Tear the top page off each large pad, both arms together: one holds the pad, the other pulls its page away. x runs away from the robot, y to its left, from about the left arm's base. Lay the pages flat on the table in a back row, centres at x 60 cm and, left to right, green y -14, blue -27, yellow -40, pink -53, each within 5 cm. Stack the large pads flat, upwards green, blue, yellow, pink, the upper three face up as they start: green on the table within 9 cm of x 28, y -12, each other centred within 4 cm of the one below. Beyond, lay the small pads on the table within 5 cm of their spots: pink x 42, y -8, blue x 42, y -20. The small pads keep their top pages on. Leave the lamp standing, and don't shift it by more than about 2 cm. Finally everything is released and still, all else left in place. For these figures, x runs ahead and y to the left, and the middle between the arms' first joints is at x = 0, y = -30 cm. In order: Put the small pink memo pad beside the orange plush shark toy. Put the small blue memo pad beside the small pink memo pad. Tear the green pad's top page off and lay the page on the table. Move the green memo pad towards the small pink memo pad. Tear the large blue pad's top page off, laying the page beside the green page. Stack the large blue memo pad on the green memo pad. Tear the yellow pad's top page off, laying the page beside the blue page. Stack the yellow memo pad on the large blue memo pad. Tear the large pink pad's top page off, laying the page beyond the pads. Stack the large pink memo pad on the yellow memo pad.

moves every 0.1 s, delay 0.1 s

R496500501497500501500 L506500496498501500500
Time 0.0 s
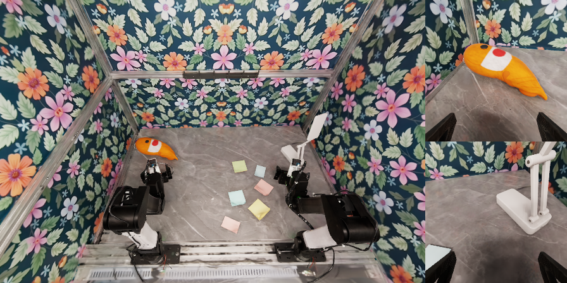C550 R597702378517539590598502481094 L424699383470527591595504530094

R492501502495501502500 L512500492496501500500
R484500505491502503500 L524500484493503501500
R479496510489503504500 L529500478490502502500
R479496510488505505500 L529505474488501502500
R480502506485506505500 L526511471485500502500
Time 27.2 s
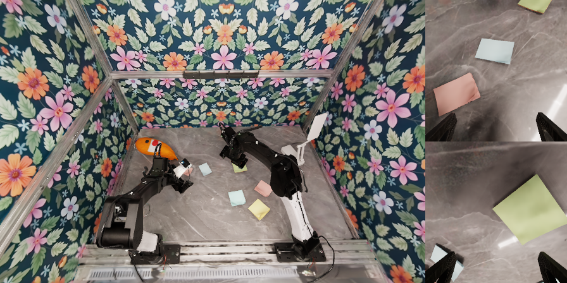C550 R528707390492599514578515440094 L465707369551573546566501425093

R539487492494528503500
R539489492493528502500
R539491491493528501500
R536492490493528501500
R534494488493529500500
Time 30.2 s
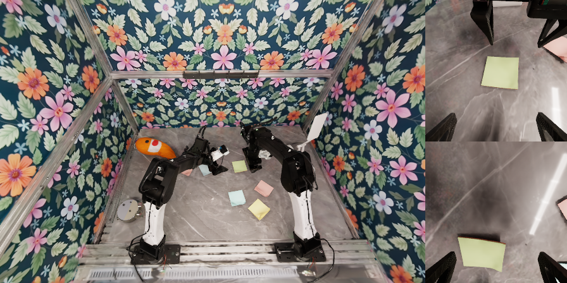C550 R551709388499600501517502401094 L517706390577560521527500404093

L521506505499507493500
L521508506500507493500
L519509504500507494500
L517508502500506494500
L513505501500505495500
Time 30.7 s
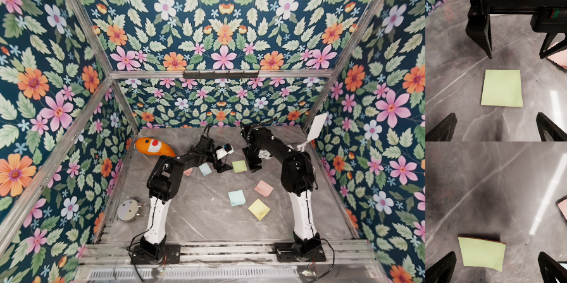C550 R551709388499600501517502401094 L524707393582555516520499402093

L510506501500505495500
L509509501500505495500
L509512501501506495500
L507512499500505496500
L506510499500504497500
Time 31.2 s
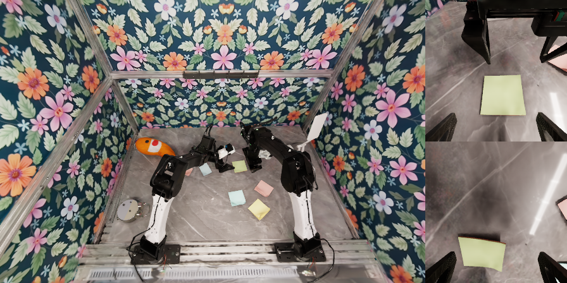C550 R551709388499600501517502401094 L527709394584552513516499401093

L505507499501503497500
L504506499501503497500
L504506499500503497500
L503508498499503498500
L503508498499502498500
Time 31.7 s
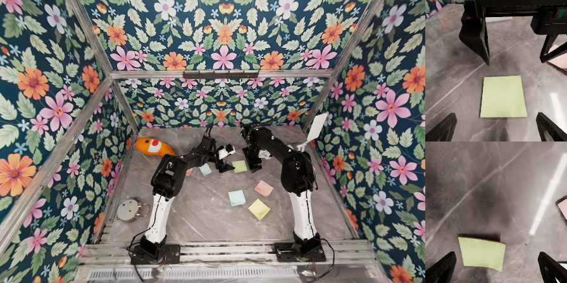C550 R551709388499600501517502401094 L528709394585551513515500401093

L503508498
L502507499
L501504499
L501501499
hold
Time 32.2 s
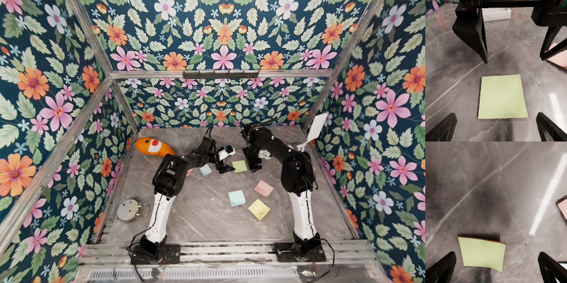C550 R551709388499600501517502401094 L529711394586549511513499401093

hold
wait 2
L501504498
L502508496
L505514495
L505520493
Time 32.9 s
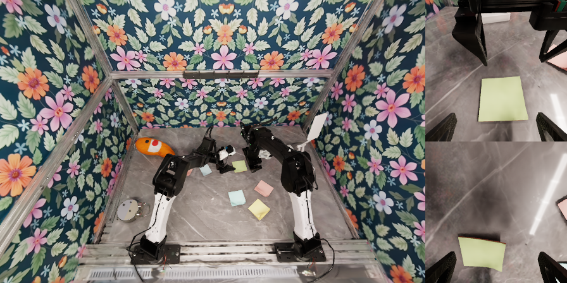C550 R551709388499600501517502401094 L530710394587548511512501401093

L504524493498499502500
L501519495498498502500
L500515499498498502495
L499513501499497502495
L500515502499497502494
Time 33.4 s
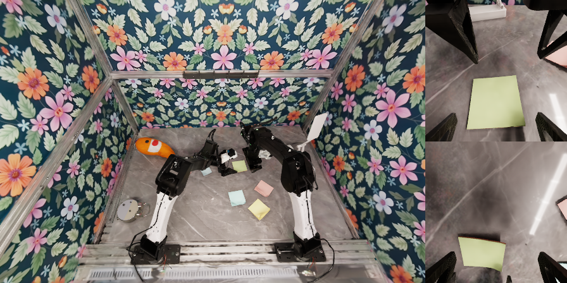C550 R551709388499600501517502401094 L532715392587548510511500401090

L500515501499497502500
L500515501499497502500
L499514502499497502500
L497513502499497502500
L497512502499497502500
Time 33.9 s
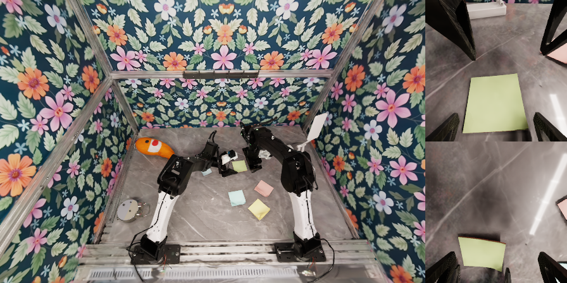C550 R551709388499600501517502401094 L533718392588547509511500401086

L497509502499497502500
L497508501499497502500
L496508501499497503500
L496508501499497503500
L496508500499498503500
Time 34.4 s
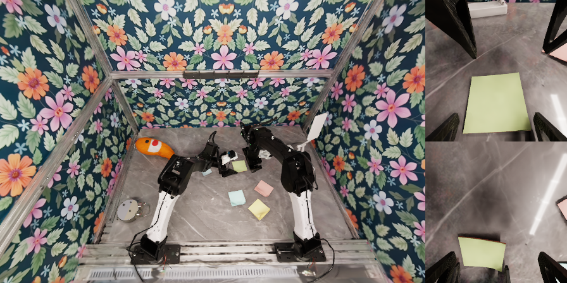C550 R551709388499600501517502401094 L533719392587548510512500401086

L497507499
L498505499
L499503499
L499503499
L499502499
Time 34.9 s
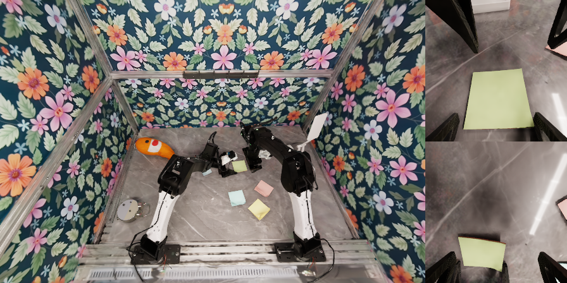C550 R551709388499600501517502401094 L532720392586549512513500401086

L500501499
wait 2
L500501499499500500495
L500501499499500500495
L500501500499500500494
L500501500499500500494
L499501500499500500494
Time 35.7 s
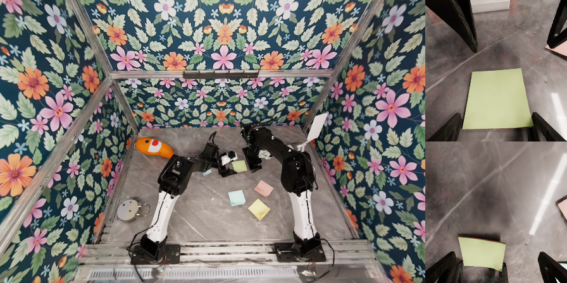C550 R551709388499600501517502401094 L532720392586549511513500401080

L500501500499500500494
L500501499500500500494
L500501499499500500494
L500501500499500500495
L500501500500500500495
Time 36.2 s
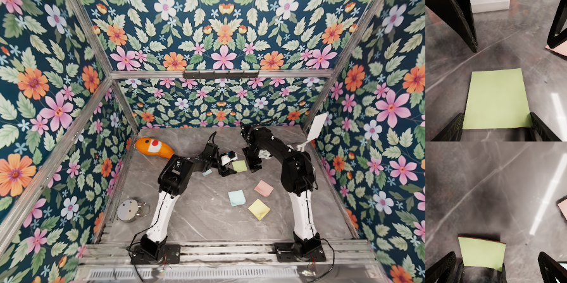C550 R551709388499600501517502401094 L532720392586549511513500401074

L502497497500499500507
L503493496
L508492491499498500500
L511490487500497500500
L513489485500497500500
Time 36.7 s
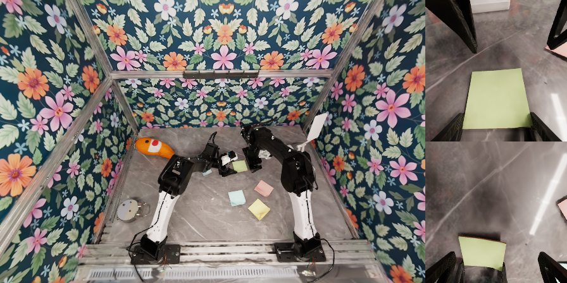C550 R551709388499600501517502401094 L533720391586549512514500401074

L512488485500497500500
L507488491500497500500
L504490495500496500500
L503492496500495500500
L504494495501495500500
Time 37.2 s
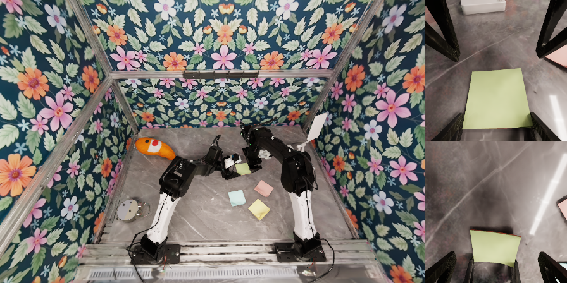C550 R551709388499600501517502401094 L536720387586549513515499401074

L505496494501496500500
L504497494500496500500
L502498495499496500500
L501498496499497501509
L500498496
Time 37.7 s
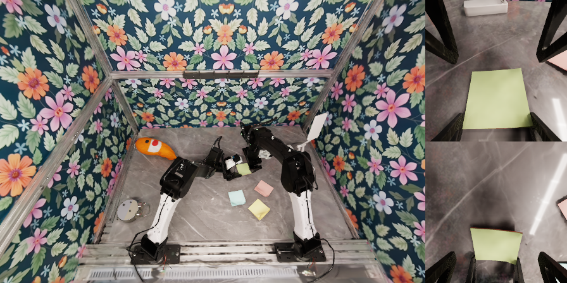C550 R551709388499600501517502401094 L538720387586548516518500402074

L500498495
L500498495
L499498495
L499498496499498501514
L499498497499499501508
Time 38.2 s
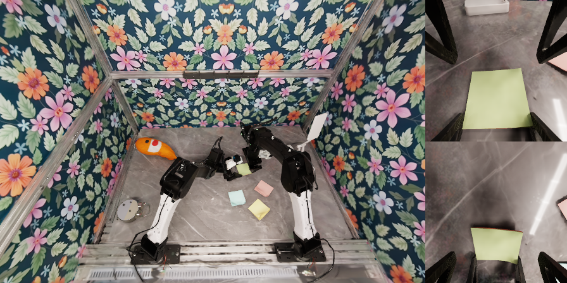C550 R551709388499600501517502401094 L538720386585549517519500402079

L499498499
L498498502
L498498502
L498498502
L499498501
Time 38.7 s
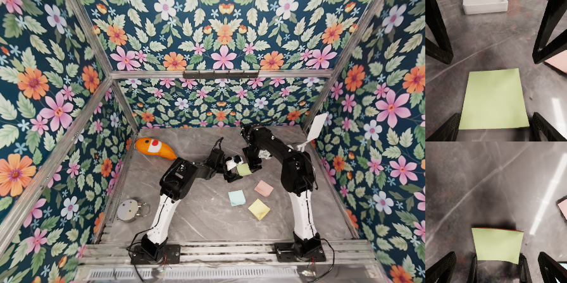C550 R551709388499600501517502401094 L538720385585550517520499402083

hold
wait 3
R499504500500499500500 L500499501
R497508499
R496514499500498500500 L500500502501499499500
R496518498 L500501502
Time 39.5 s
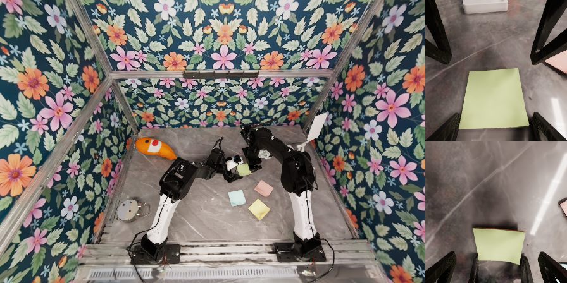C550 R551710388498600502517502401094 L538720385585550517520499402083

R496518499 L499501503
R496515499499498500500 L499501503
R496515499499498500495 L499501503
R496516498498498500495 L499502503
R497519496498498500494 L499502503501498499500
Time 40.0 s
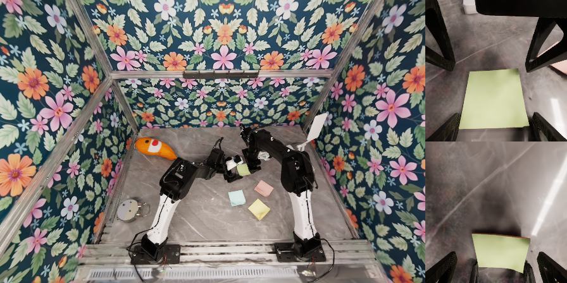C550 R550713389498600503517504402089 L538720385585550517520498402083

R497518496498498500500 L499502503
R497517496497498499500 L499502503
R496514497498498500500 L500502503
R496514497498498500500 L500502503
R496515497497498499500 L500502503
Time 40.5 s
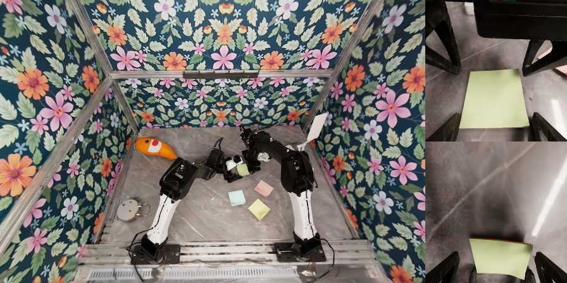C550 R550715389497600504517504402086 L538720385585549518521498402083

R497515496497498499500 L500502502
R497514495497498499500 L500502501
R497513496497498499500
R497513495497498499500
R497512495497498499500
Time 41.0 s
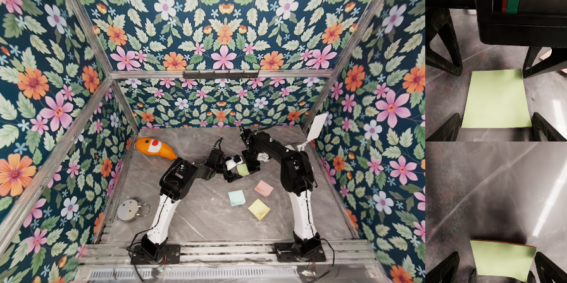C550 R550716389497600504517505402086 L538720386585549519522499402083

R497513495497498499500
R498511495497498499500
R499508496
R500503498
hold
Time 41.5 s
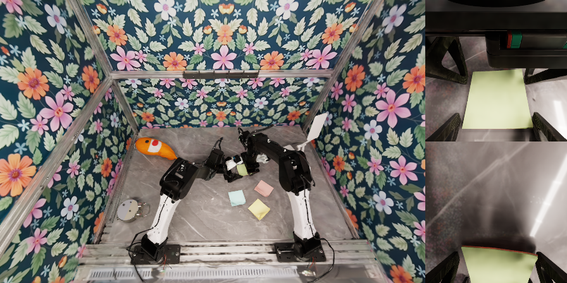C550 R550719387498600501519502402086 L538720386585549519522499402083

hold
hold
hold
hold
R500498500
hold
R500498500
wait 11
R500499500500500500495 L500500500500500501495
R500498500500500500495 L500500500500500501495
R500498500500500500495 L500500499500500501495
R500498500500500500495 L500500499500500500495
R500498500500500500495 L500500499499500500495
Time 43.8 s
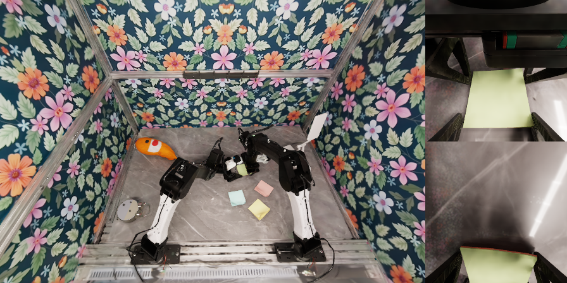C550 R550719387498600501519501402078 L538720386585549519522500402076

R500499501500500500495 L500500499499500500495
R500499501500500500495 L500500499500500501495
R500499501500500500495 L500500500500500501495
R500499501500500500495 L500500500500500501495
R500499501500500500495 L500500500499500500508
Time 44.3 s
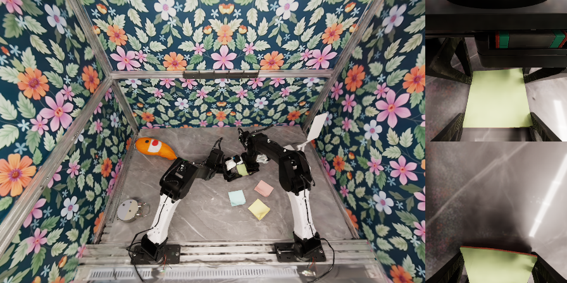C550 R550719387498600501519501402075 L538720386585549519522500402074

R499497501500500500508
R499495501
R499492501
R498491501
R498490502
